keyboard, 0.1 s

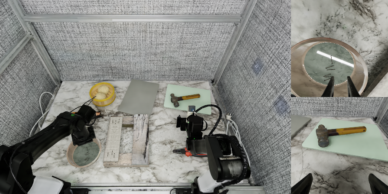R 242 798 517, 7 42 90, 100 -5 -6, 92. L -299 792 368, -6 99 11, 92 1 40, 18. Camera 872, 0 77 64, 100 0 0

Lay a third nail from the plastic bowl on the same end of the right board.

L> f16 s1
